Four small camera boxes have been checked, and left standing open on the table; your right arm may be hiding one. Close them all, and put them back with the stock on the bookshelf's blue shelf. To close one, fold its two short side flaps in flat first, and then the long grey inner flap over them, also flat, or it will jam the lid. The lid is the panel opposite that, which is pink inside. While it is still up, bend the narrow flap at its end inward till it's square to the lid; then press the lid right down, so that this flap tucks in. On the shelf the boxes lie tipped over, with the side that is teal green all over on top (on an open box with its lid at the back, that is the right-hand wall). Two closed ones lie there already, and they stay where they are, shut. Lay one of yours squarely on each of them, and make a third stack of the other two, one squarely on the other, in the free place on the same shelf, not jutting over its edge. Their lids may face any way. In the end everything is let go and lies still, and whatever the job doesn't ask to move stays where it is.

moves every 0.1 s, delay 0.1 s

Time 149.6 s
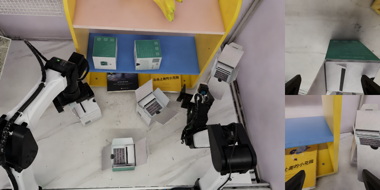C564 R573714363520519596598502479094 L449712339495600499585505552093

L504515494497500496500
L503515492496500496500
L507492494502500501500
L510470496508500505500
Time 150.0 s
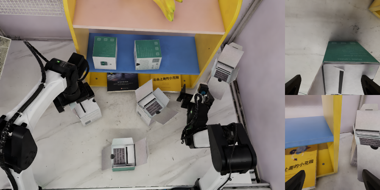C564 R573714363520519596598502479094 L449712340495600501585504552093

L516464498511500507500
L519460501512500508500
L522467504512499510500
L525474506512498513500
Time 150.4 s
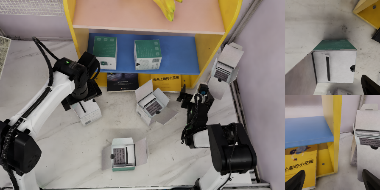C564 R573714363520519596598502479094 L457702341488598514586503550093

L521487506509498513500
L518502506504497509500
L513509508500496505500
L513517513498496498500
